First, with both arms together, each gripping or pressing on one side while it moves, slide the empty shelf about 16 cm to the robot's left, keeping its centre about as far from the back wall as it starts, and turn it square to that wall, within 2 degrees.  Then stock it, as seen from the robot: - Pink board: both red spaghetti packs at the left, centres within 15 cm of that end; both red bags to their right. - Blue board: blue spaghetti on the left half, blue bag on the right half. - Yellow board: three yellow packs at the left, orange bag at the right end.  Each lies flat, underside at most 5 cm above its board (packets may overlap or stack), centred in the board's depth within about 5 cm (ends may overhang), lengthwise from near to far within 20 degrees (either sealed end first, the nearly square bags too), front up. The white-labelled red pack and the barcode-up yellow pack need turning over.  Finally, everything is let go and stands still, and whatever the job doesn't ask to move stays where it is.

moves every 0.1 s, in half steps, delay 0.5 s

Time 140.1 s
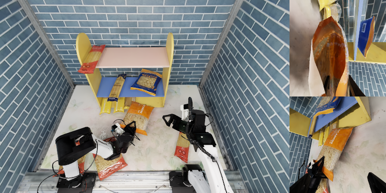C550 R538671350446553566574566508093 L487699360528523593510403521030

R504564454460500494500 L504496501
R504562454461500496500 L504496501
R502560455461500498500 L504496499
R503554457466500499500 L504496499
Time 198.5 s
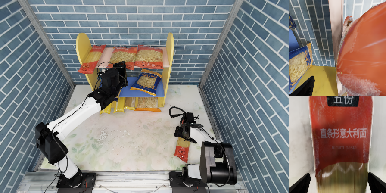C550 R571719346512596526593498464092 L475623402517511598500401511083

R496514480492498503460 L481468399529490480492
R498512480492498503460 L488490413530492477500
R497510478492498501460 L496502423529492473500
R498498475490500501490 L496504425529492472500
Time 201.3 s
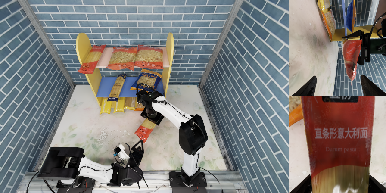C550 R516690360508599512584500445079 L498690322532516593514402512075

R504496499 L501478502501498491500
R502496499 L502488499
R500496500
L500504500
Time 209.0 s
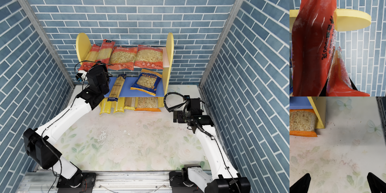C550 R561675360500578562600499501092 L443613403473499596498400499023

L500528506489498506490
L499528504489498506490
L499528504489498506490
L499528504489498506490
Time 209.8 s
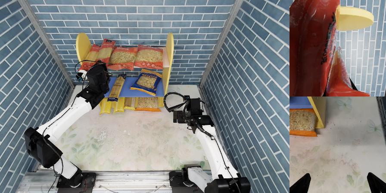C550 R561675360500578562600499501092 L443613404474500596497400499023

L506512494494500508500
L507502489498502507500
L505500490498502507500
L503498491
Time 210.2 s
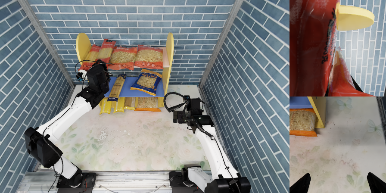C550 R561675360500578562600499501092 L443614405474501596496400500046

L503498491
L503500491
L503500491
L503506484498498501500
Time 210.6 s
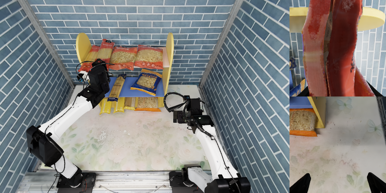C550 R561675360500578562600499501092 L442617406473503596497400502064

L503510476
L501512453496498501500
L499516433
L498516418495496504500
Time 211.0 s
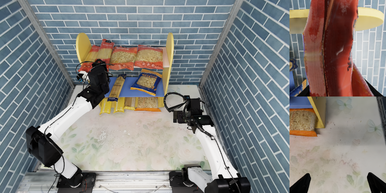C550 R561675360500578562600499501092 L442618405473503596499400503064

L496514413493494504500
L500512403492496507500
L498502393493500511500
L503472402490512528500
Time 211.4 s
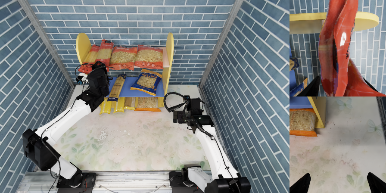C550 R561675360500578562600499501092 L443618400473503596499400502064

L506448416486524547500
L514438447477536571500
L527438468471546590500
L537440484474552599500
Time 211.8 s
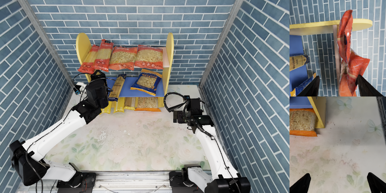C550 R561675360500578562600499501092 L445622385473506596504400508065

L543452490478556606500
L546472499484556611460
L549478507488558611460
L546480510494558609460
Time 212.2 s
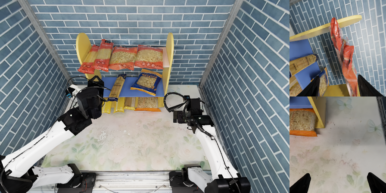C550 R561675360500578562600499501092 L445616371482510598529406515065

L544474511497558606474
L537472509501552592486
L533472510501546580500
L523478513503532554500
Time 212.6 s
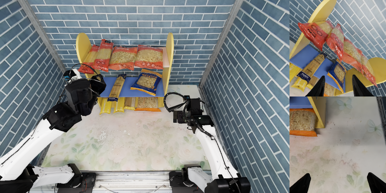C550 R561675360500578562600499501092 L449609369501518598574434511036

L518480515502520533500
L511482513504510513500
L508474510507506502500
L503468509509504495500
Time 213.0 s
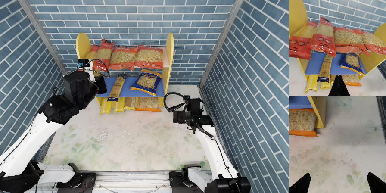C550 R561675360500578562600499501092 L454608370515528595598480491000

L503464509510502491500
L503464509510502491500
L501464510509500489500
L503466509509500489500
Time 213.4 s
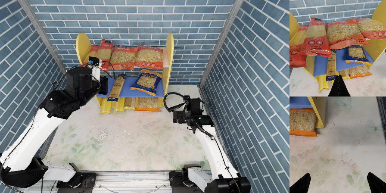C550 R561675360500578562600499501092 L456609371518535592598501481000

L504474507508500491500
L504482507506500494500
L504488505503500495500
L501492504
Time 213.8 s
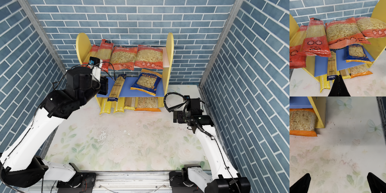C550 R561675360500578562600499501092 L456609371518535592598503479000

L500494500
hold
hold
hold
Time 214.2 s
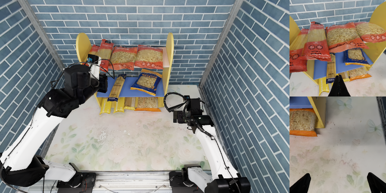C550 R561675360500578562600499501092 L456606372520532593598501479000

L505502509508492497500
L508504518516484497500
L525518530523474494500
L540530531530470494500
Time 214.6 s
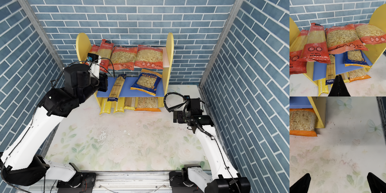C550 R561675360500578562600499501092 L457605373520531593598500479000

L547528533534470493500
L546522537533472491500
L539518546525478494500
L533518548518484498500
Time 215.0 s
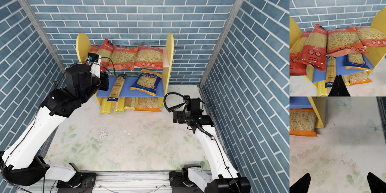C550 R561675360500578562600499501092 L458606375517527595599499483000

L521516550511492501500
L513518553504496505500
L507520553500498506500
L504514551500500506500
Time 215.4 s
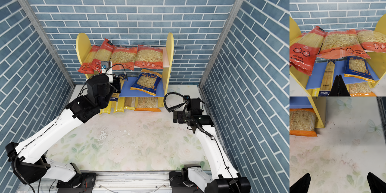C550 R561675360500578562600499501092 L466612380507515599600498493000

L506504542
L508500537
L508498535
L508500535500502506500
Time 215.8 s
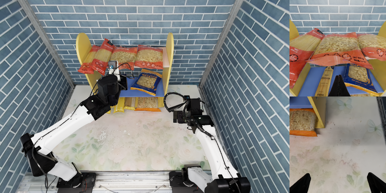C550 R561675360500578562600499501092 L470615388503509600600496498000

L508504535498502507500
L508506535498502507500
L508512535496502508500
L506516536496502508500
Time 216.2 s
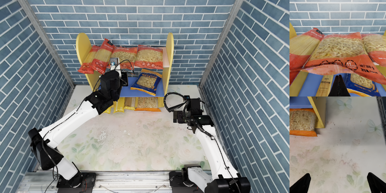C550 R561675360500578562600499501092 L470616395502509600600496499000

L505522528495502510500
L503526522495500510500
L504524513495500510500
L504520511494502508500
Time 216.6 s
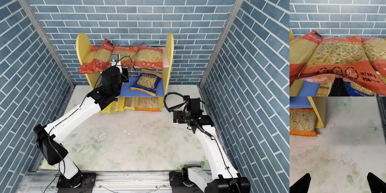C550 R561675360500578562600499501092 L471615401502508600600496499000

L503518509494502508500
L503518508494500508500
L502518506494500508500
L502518506494500508500
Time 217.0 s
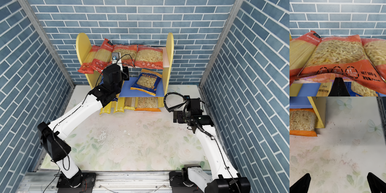C550 R561675360500578562600499501092 L471615404502508600600496499000

L501516504494500508500
L501516504496500508500
L501516502496500506500
L501516502496500506500
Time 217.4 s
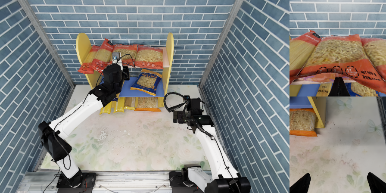C550 R561675360500578562600499501092 L471616405502508600600496498000

L501516502
L501514502
L501508502
hold
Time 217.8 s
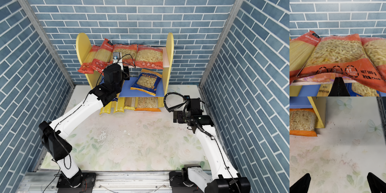C550 R561675360500578562600499501092 L471616405502508600600498498000

hold
hold
L498506488
L497514478498498501500
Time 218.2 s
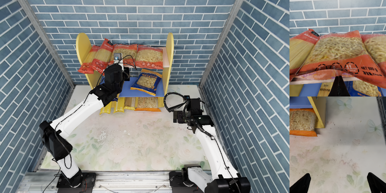C550 R561675360500578562600499501092 L471618406502510599600500498000

L495512447
L491484417503496497500
L481452391508496491500
L475428380510494486500
L452420387506490479500
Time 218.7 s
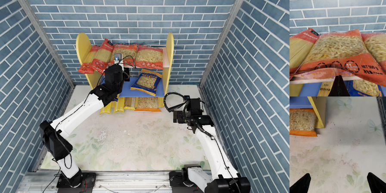C550 R561675360500578562600499501092 L472620406501512599600501498000

L438430401498484475500
L419436415490480470500
L411436422485478467500
L414428432487480466500
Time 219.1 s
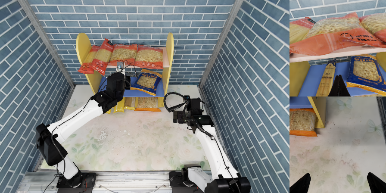C550 R561675360500578562600499501092 L472626397501517599600506497000

L415428433491480467500
L432448449494486475500
L448466465497488484500
L465480476499492490500
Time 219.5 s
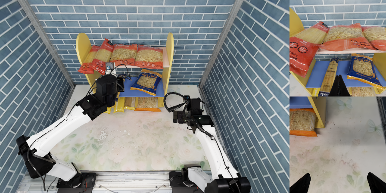C550 R561675360500578562600499501092 L465617384498518598600497503000

L477482480502494493500
L480476484504494492500
L482472483506494492500
L482472483506494492500
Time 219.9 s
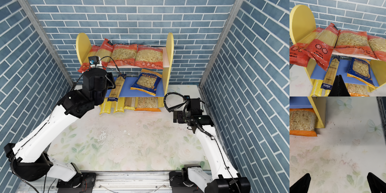C550 R561675360500578562600499501092 L456607377494523597598484510000

L482470485508496491500
L485472486506496492500
L487478487504498494500
L493484492
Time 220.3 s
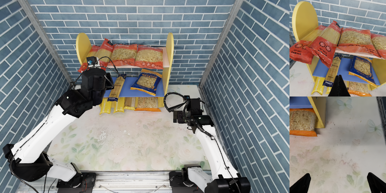C550 R561675360500578562600499501092 L455609376493526596598484511000

L496496495
hold
L503506501
L504504501
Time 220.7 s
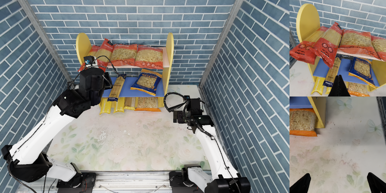C550 R561675360500578562600499501092 L453606375492525597597481513000

L503504503
L503504503
L503504503
L504504501
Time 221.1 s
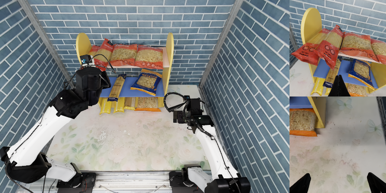C550 R561675360500578562600499501092 L452604374492524597597480513000

L504504501
L503504501
L503504503
L503504503
L503504501
L503504501
L503504501
L503502501
L508508510506498487540
L510516518515496476540
L503522522527494455539
L494512519541490438516
L480490515552488422508
L472472511560486413500
L470468510561486412500
L469470508560484413500
L471474508553486424500
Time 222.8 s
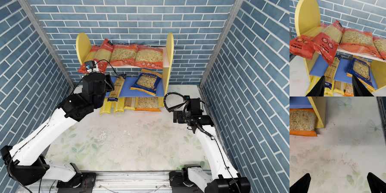C550 R561675360500578562600499501092 L454614376492522597595473514049

L473476507547486432500
L479480507534490451500
L489492510521492468500
L492496507513496481500
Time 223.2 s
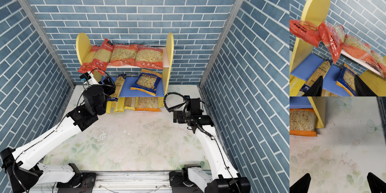C550 R561675360500578562600499501092 L452621379491506599580441511053

L491498505507496489500
L493500504504496494500
L493502504
L495504504
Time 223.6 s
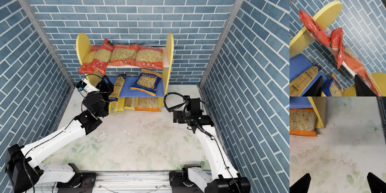C550 R561675360500578562600499501092 L450621380484491598560420502053

L496506506
L497508505
L497506505
hold
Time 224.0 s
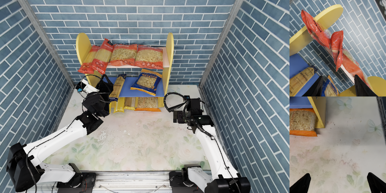C550 R561675360500578562600499501092 L450620381483488598556417500053

hold
hold
hold
hold
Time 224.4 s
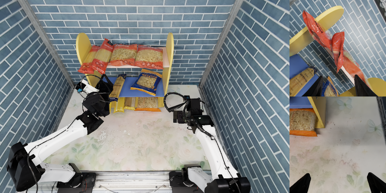C550 R561675360500578562600499501092 L449620381482488598555417500053

hold
L500494506500502500500
L499490515502504499500
L497484535
L500478551502508499500
L503470560504508499500
L503466560504510499500
L505472559502510499500
L505474559500508500500
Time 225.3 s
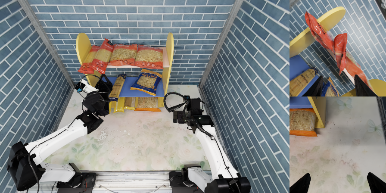C550 R561675360500578562600499501092 L448621383480488597555416501053

L505480553500508500500
L507484546499508503500
L507488534499506503500
L509488522
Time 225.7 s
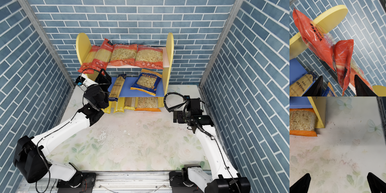C550 R561675360500578562600499501092 L445619393479487597554416501053

L510486511500506500460
L508484506500506500460
L503496503498500501464
L497502503497498503476
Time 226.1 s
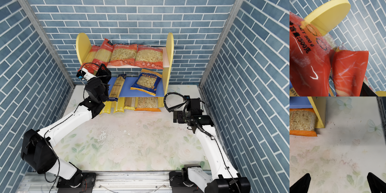C550 R561675360500578562600499501092 L444619401479488597554416501053

L497502503497498503477
L497502503495498504477
L497502503497498503490
L497502503
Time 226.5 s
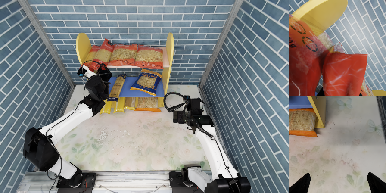C550 R561675360500578562600499501092 L445617403483487598553416498024

L497500503497496497490
L494500502496496489490
L494496502496498476490
L493494498497498465490
L495490497499496458490
L494486496502494455490
L496482495503492451490
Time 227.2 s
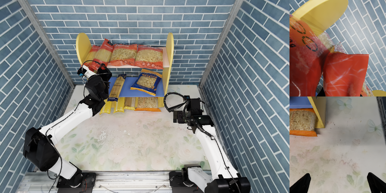C550 R561675360500578562600499501092 L445617403483488598553415499023

L494476494506492448490
L493470492508488447490
L492468490510488446490
L494466489511484450490
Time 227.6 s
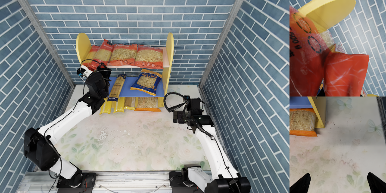C550 R561675360500578562600499501092 L445616404481493598541409501023

L496466487512482454490
L500468487513478464490
L504470486513476470490
L508476487513476477490
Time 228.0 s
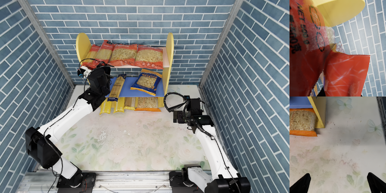C550 R561675360500578562600499501092 L447615404478498598523403503023

L509480489513478481490
L507486489510482484490
L505492490508486485490
L503496489506492487490
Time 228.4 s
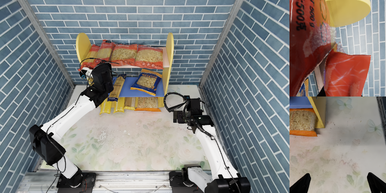C550 R561675360500578562600499501092 L449613405472501596508400504023

L500500487503494489490
L500504487501494491490
L500508487501494491490
L501508489500494494490
